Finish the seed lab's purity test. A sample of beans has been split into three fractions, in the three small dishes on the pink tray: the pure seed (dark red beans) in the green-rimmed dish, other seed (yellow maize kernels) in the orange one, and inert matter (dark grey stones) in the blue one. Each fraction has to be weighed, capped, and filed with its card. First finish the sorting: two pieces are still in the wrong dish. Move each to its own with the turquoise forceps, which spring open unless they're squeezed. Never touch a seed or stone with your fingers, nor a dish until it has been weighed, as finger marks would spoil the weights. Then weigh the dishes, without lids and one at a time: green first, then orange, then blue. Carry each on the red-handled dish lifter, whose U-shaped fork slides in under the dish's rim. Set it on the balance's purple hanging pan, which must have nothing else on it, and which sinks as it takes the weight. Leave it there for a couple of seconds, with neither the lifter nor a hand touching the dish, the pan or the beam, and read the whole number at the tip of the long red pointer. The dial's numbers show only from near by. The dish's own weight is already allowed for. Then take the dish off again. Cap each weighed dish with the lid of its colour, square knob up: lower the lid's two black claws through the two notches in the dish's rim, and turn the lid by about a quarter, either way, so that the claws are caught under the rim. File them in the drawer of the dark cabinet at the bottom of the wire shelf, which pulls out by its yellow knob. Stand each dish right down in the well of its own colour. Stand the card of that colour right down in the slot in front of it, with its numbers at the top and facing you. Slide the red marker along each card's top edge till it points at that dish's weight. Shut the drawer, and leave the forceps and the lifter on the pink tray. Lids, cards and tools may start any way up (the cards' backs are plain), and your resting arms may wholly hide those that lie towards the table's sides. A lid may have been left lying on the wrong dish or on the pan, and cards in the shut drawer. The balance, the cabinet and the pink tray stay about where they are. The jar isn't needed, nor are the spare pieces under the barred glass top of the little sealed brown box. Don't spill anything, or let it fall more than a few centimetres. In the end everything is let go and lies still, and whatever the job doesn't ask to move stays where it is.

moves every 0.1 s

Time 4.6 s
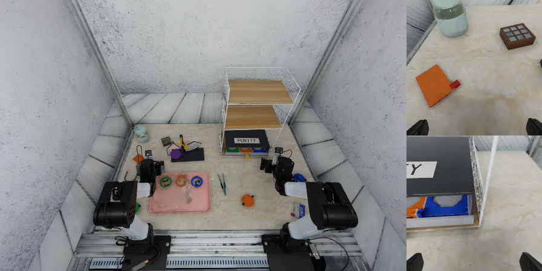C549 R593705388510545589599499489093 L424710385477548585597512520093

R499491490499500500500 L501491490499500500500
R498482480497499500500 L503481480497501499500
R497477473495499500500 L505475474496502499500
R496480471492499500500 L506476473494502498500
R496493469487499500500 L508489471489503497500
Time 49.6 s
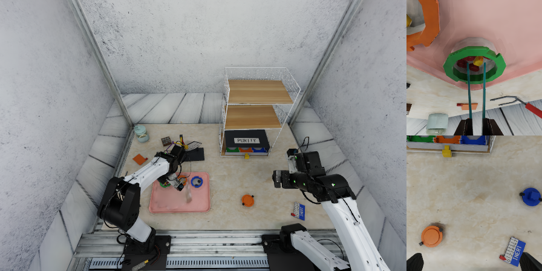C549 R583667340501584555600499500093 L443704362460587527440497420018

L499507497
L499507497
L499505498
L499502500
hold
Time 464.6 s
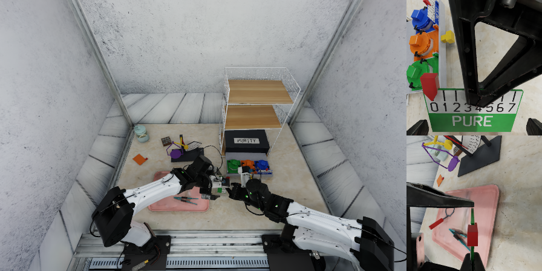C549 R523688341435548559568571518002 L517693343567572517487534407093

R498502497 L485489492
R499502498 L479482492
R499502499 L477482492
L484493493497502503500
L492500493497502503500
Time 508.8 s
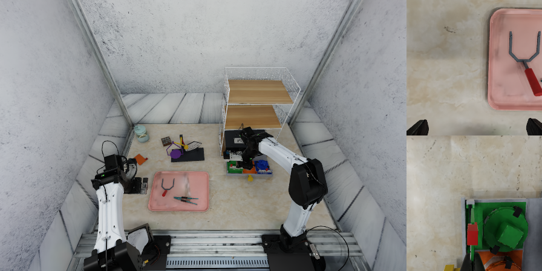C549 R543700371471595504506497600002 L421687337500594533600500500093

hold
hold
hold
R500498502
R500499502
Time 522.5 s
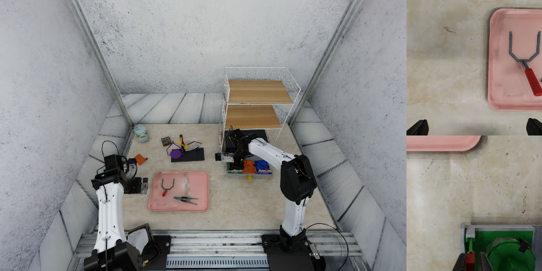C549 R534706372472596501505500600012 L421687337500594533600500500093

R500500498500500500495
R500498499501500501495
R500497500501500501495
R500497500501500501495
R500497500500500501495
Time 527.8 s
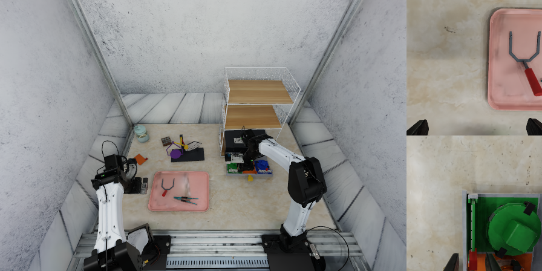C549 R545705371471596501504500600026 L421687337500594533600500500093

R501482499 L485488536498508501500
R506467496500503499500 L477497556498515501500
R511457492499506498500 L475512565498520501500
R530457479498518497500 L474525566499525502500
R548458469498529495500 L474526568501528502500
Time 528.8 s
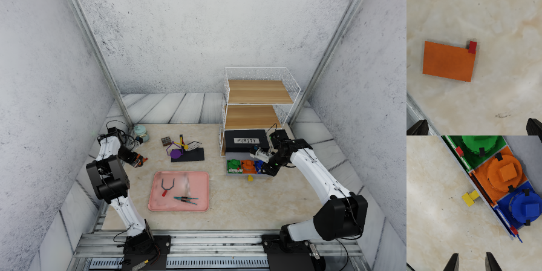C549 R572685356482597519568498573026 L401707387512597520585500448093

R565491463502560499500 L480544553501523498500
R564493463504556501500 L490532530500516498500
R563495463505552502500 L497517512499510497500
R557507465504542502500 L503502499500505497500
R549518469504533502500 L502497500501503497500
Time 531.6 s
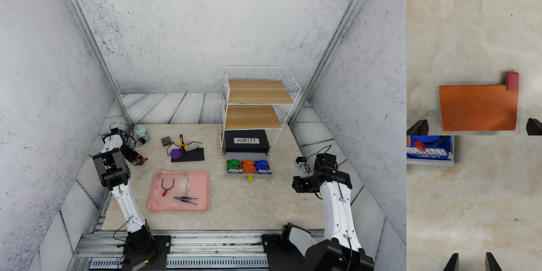C549 R603686338500594534600500500026 L397721398518597519575499434093

L500511498
L501509498
L501507498499498500495
L501507498499499500495
L501506497499499500494
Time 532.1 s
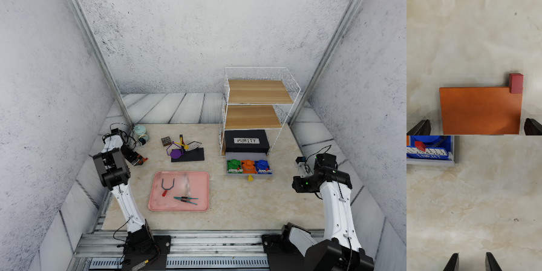C549 R603686338500594534600500500026 L397722398517597519575499434088

L502506497
L501505497
L500502499
L500502499
L501502499
L501502498499499500495
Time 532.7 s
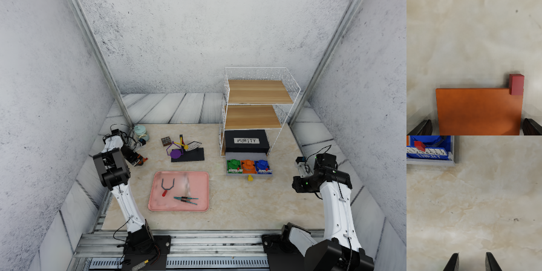C549 R603686338500594534600500500026 L397723398518597519576499435084

L501502498499499500495
L500502498499500500490
L501502496498500500490
L502501495498500499490
L502501495497500499490
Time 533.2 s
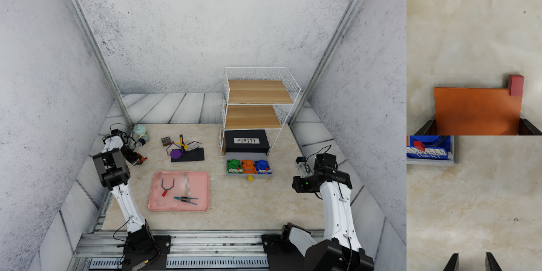C549 R603686338500594534600500500026 L396723399517596521577501436075

L502501495497500499495
L502501495498500499495
L502501495498500499495
L502501495498500499505
L502501495
L502501495
L502501495
L502501495
L502501495
L502501496
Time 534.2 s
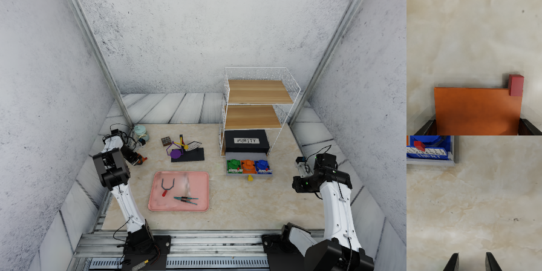C549 R603686338500594534600500500026 L396723398517597520576500436075

L502501497
L501501498
L501501498
L501501498
L501501498
L501501499
L501501499
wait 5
R484486504499500503524 L500496499
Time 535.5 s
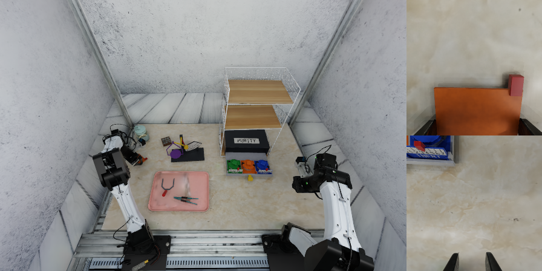C549 R603686338500594533600500500032 L396723398517597519576499436075

R468471508498499505524 L500492499
R448468514497499510513 L503472496499501499500
R439474516495502514500 L506453495500502499500
R433488513491504518500 L518438491504506497500
R431493513489505521500 L525426494511509497500
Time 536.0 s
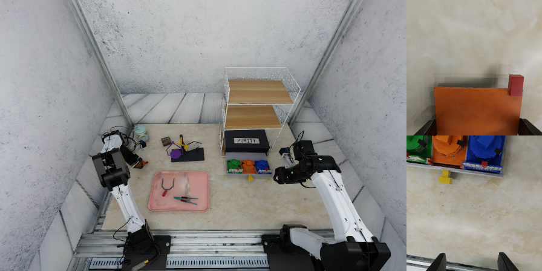C549 R581678344485595527599513509050 L401718387524597505575484436075

R428492516490506523500 L540423494517514494500
R426490518491505525500 L553430492519517492500
R424490521491504526500 L562445491519520488500
R422490523492503527500 L565455492519521486500
R420490524492502527500 L566460496521521484500
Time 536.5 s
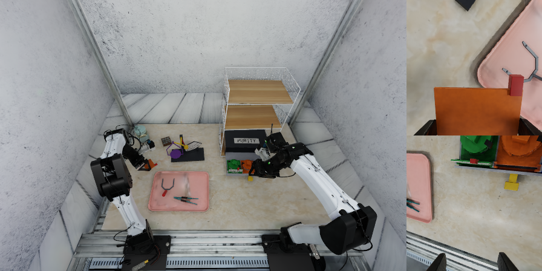C549 R553679349461591513592539504050 L424701374541591500559474423075

R419489525492501527500 L567461498524521483500
R418488525493501525500 L570463500526521481500
R417489526494500524500 L572464501528521479500
R418496523495500521500 L573467504529520478500
R420502523496500519500 L574468506531519478500
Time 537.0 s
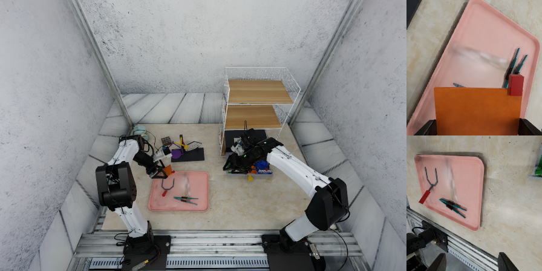C549 R524681355441580501580559500050 L452696361562578493531467411075

R444500518499501514500 L576470510532517477500
R467493515501502511500 L577470512533515476500
R484486512503502508500 L575471516532512477500
R490487510503501506500 L572471520531509478500
R492489508503501505500 L567471525530507479500
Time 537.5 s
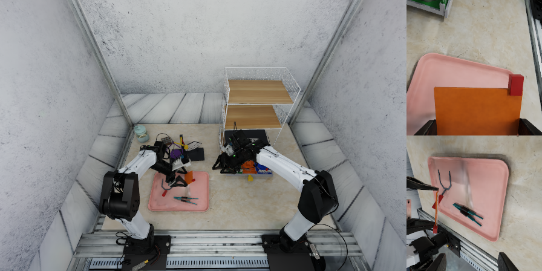C549 R514683358435576500576565497050 L479696352575565489508474404075

R493489507503500505500 L564471528529505480500
R494491506502500504500 L560475532527503481500
R496493504502500503500 L558477534526503481500
R498497503 L542473536524501483500
L528470535522500485500
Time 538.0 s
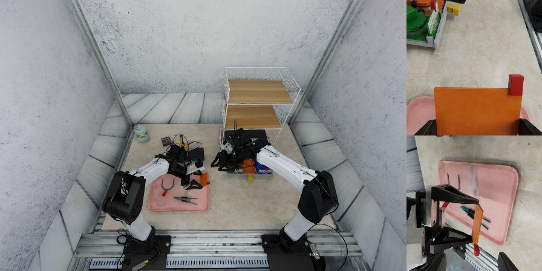C549 R512680359432573502573568499050 L496700352581559490501482402075

L518469532520500488500
R501502499 L515470527518501489500
R501502499 L513471525517502490500
R501502499 L513471524517502490500
R501502499 L512472523517502491500
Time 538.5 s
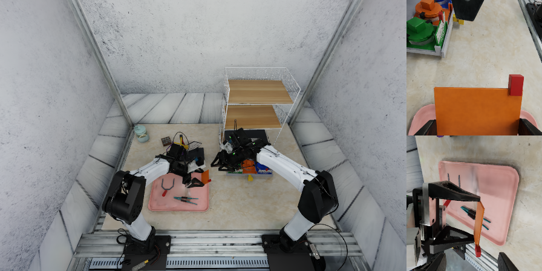C549 R512680359432573502573568499050 L498698355583555493501486401075

R501502499 L510475521515501492500
R501502499 L507481517513501494500
R501502499 L505487512510500496500
R501502499 L503491508507500498500
R501502499 L501493505505500499500
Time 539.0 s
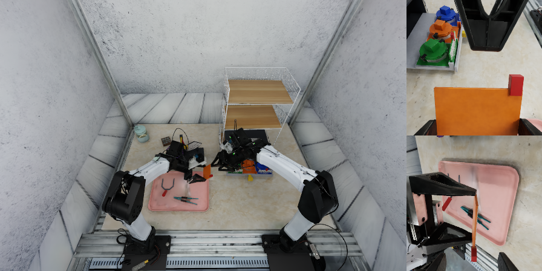C549 R512680359432573502573568499050 L500693359586551498500496400075

R501502499 L500495503
L500498501
hold
hold
L499502499
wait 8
L499501499
hold
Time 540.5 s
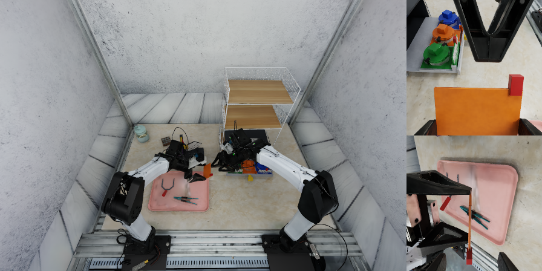C549 R512680359432573502573568498050 L500692360586550499500499400075

hold
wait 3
R496501503499500500500
R493503504499501500500
R491504506
R491504506
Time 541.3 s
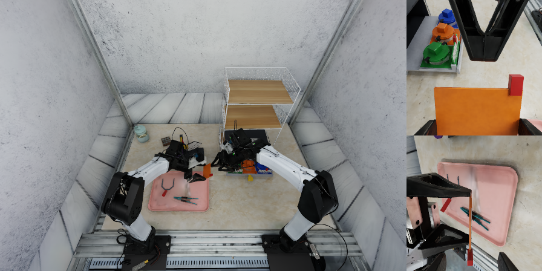C549 R512681360432573503573568497050 L500692359586551499500498400075

R491507505
R489507504
R488508503
R488510502
R490510502
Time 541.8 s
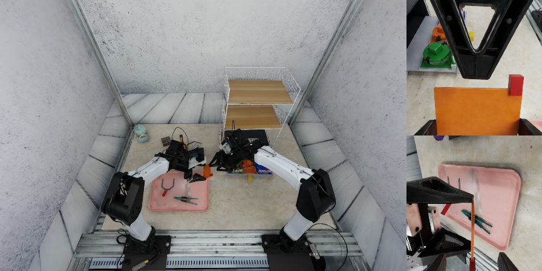C549 R510682361432573504573568497050 L500692359586551499500498400075

R493509502
R495509501
R496509500
R496509500
R496509500497500499500
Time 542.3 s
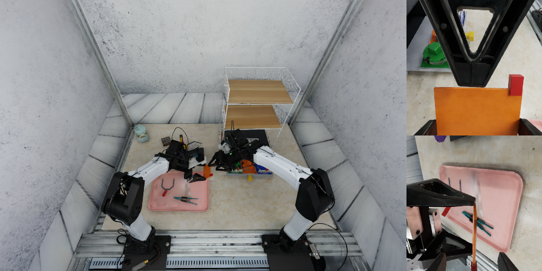C549 R509683361432573504573569497050 L500692359586551499500498400075

R497508499
R498503499
R499500500
R499499500
hold
R495501501499499501500
R493503501499498502500
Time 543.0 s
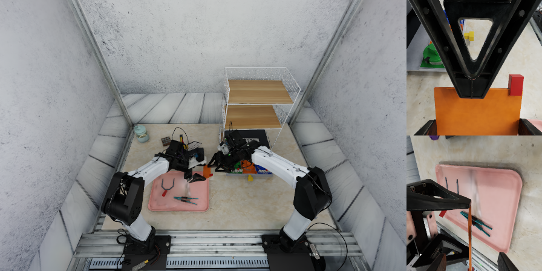C549 R508685361432574502574568495050 L500692359586551499500498400075

R490503501498498503500
R492499501499498503500
R492498499500498503500
R493498498500499503500
R493500497
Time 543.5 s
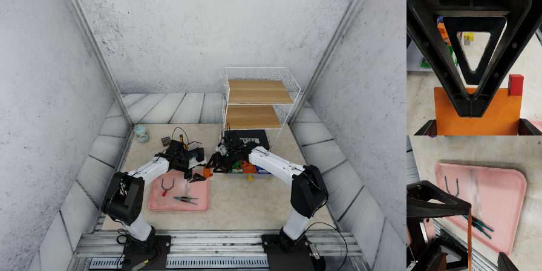C549 R506687361431573501573568496050 L500692359586551499500498400075

R494502496
R497503496
R498501497
hold
R499500498
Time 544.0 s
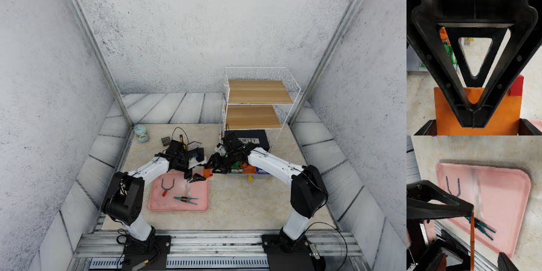C549 R504687361431572501572569496050 L500692359586551499500498400075

R500500498500499501495
R500500498499499501495
R500500497499499500492
R500499498500499500492
R500499499500499500492
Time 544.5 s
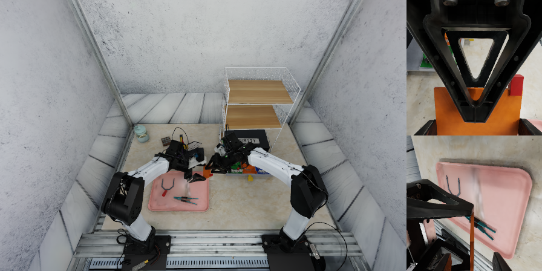C549 R504688361430572500572569496039 L500692359586551499500498400075

R500499499500499500492
R500499499500499500492
R500500499500499500492
R501500499500500500495
R501500500
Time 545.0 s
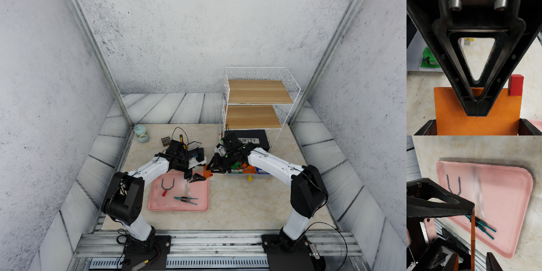C549 R504687360430572500572570496027 L500692359586551499500498400075

hold
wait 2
R500500500500500500495
R500500500500500500495
R501500500500500500492
R500500500500500500492
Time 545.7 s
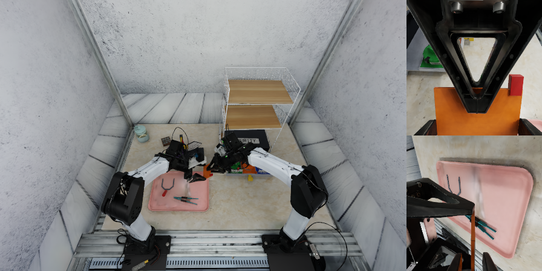C549 R504687360430572500572570496019 L500692359586551499500498400075

R500500500500500500492
R500500500500500500493
R500500500500500500494
R500500500500500500495
R500500500500500500495
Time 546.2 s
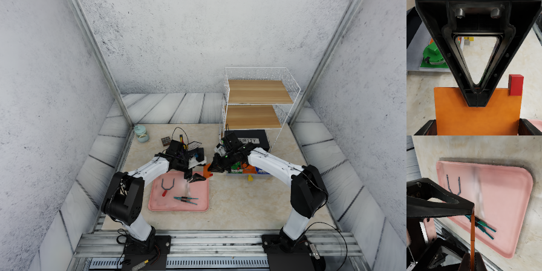C549 R504688360430572500572570496004 L500692359586551499500498400075

hold
hold
hold
hold
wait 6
L500501500500500500519
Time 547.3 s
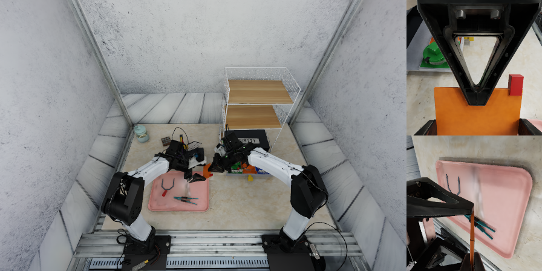C549 R504688360430572500572569496002 L500692359586551499500498400078

L500501500500500500519
L500500500500500500512
hold
hold
hold
L493497498
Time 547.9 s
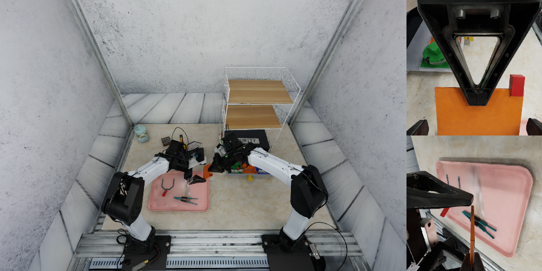C549 R504688360430572499572570494002 L500692359586551499500498400093

L487494497
L485491495
L488492495
L486488497
L482484499
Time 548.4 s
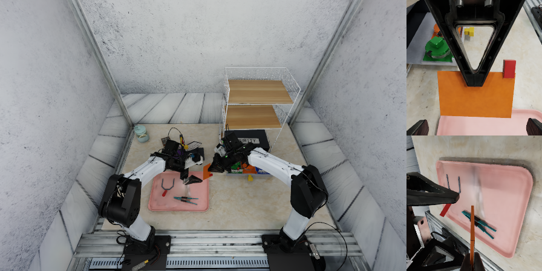C549 R504688360430572499572570496002 L494691359585553500501499400093

L486484501
L493485500500502497500
L500490496499503497500
L502491496499503497500
L503491498499502497500
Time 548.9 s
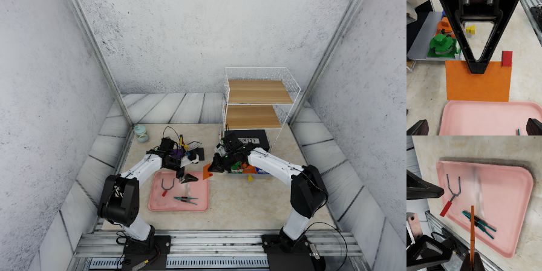C549 R504687360430572499572570496002 L491689360585552500501499400093

L503491499499502497500
L502492500
L502496500
hold
hold
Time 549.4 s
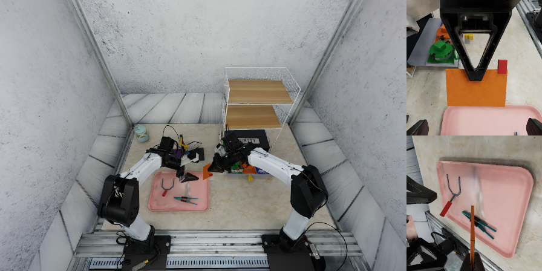C549 R504687360430572499572570496002 L491687359587550499499499400093

L500502501
L499502501
L500502501
L500502501
hold
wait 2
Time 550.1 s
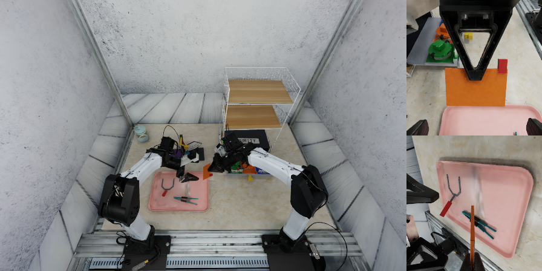C549 R504687360430572499572570496002 L491687359587550498499498400093

hold
R517494499495506495500 L486496498498497503500
R534488497489512491500 L472491496496494506500
R550486497482522486500 L455489490490486512500
R559482500478529483500 L443489483485480518500
R563485501474538478500 L435492474479471524500
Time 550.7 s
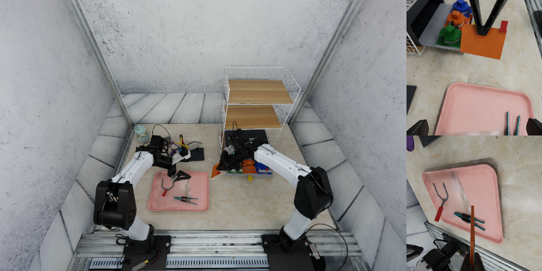C549 R517685361440580501576558471002 L478683359581558506515490402093

R566491500471544474500 L431496470474464528500
R570497499469551471500 L427502467471455530500
R574502500469557469500 L425505466470448531500
R577508503472561468500 L422507466474442530500
R580513505475564467500 L421507467477439529500
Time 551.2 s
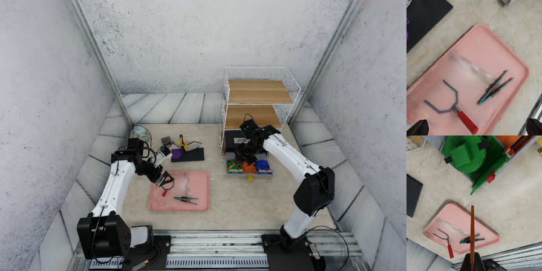C549 R540682367468595505551522417002 L453680350549583525569480431093

R577521508480561469500 L419508468483439526500
R573527513485558471500 L418511468487440523500
R553535508490542478500 L423523469491448519500
R534539504495528485500 L431533470494457516500
R519534498498516491500 L454529479496472512500
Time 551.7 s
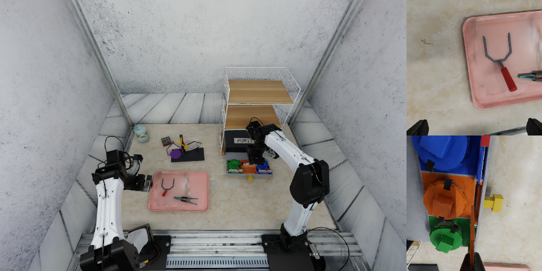C549 R560694371495600501502501400002 L426685338510594532599492490093

R511527499501509495500 L472516491498485509500
R507513502502506497500 L485504500501493507500
R506509500501504497500 L489503500501495506500
R506508500500504496500 L492503499500496505500
R507509498499503496500 L493503498500497505500
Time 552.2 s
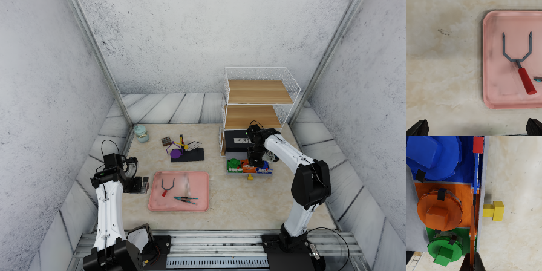C549 R561697372496600504498504400003 L422686338503594533600497498093

R506508497498503496500 L494503497499497503500
R506508496497503496500 L496503498
R506508496497502496500 L498502499
R506508496497501497500
R506508496497501497500
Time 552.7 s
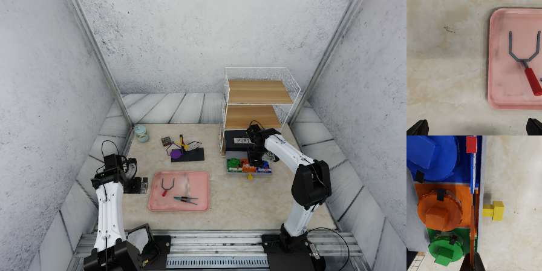C549 R561697373496600506496506400003 L421687337500595532600500500093

R506508495497501497500
R506508495496500497500
R506508495496500497500
R506508494496500496500
R505508494496500496500
R505504496495500496500
R505501498494500496500
R505497500493500496500
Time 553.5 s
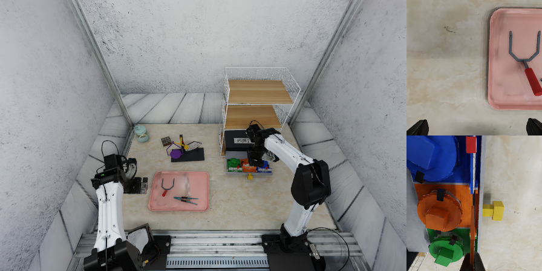C549 R561697373496600505496504400002 L421687337500595532600500500093

R504494501493500496500
R506493502500500498500
R508493502506500500500
R508493501507500500500
R507493502505499500500
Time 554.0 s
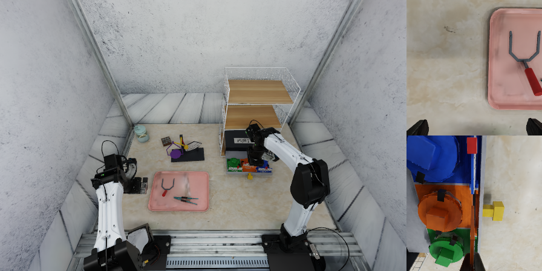C549 R561697373496600505496505400002 L421687337500595532600500500093

R506493502503499499500
R506493502
R506493502
R506493502
R505493501
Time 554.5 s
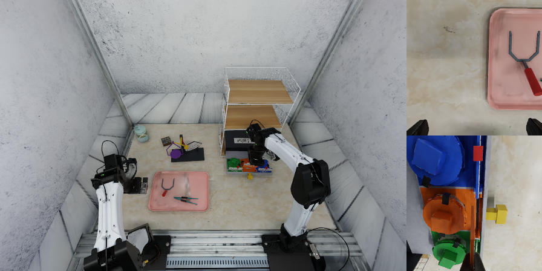C549 R563697374498600507496507400002 L421687337501595532600499500093

R502493499
R499493498
R498494497
R498495497
R498497498
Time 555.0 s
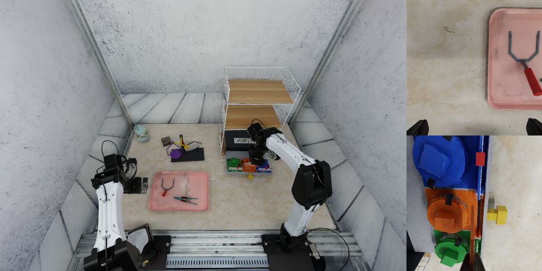C549 R563696374498600508497508400002 L421687337501595532600499500093

R498499498
R497499499
R497499500
R498499501
R498499501
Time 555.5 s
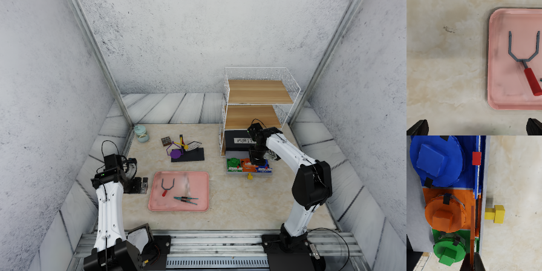C549 R563695374498600507497507400002 L421687337501595532600499500093

hold
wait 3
R500505501498501500500
R500509501497501499500
R500509501497501499500
R500513501496500498500
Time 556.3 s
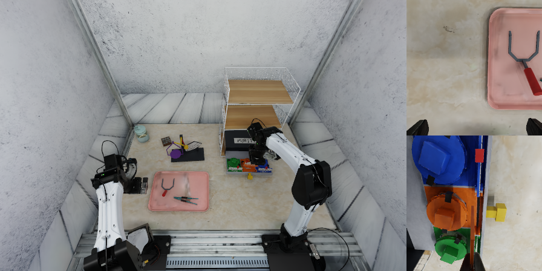C549 R563695374497600507497507400002 L421687337501595532600499500093

R500515500495500498500
R500515500495500498500
R501516500495501498500
R501516499495501498500
R501514499495501498500
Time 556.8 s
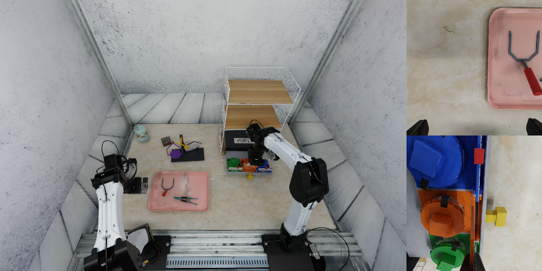C549 R563698374498600504497504400002 L421687337501595532600499500093

R501511500496501499500
R501509500497501499500
R501508499
R500508499
R500508499
R501507499
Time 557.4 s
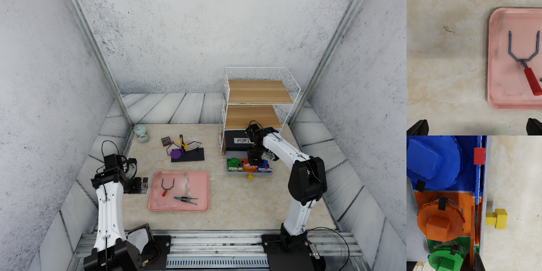C549 R563700374499600502497502400002 L421687337501595532600499500093

R501505499
R501502499
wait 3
R501500498
R501500498
R501501498
R501501498
R501501498
R501500498
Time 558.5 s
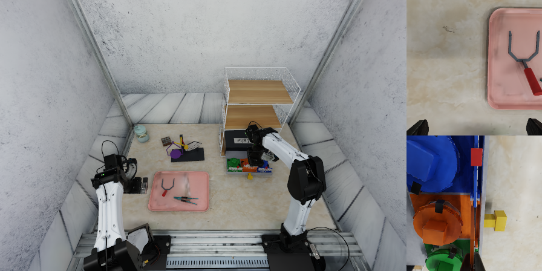C549 R563701374499600501496501400002 L421687337501595532600499500093

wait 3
R501498500
R501496500
R500496500
R500497500
R500497500
R500497500
R500497500
R500497500
R501497501
R501497501
R500497501
R500497501
R500498501
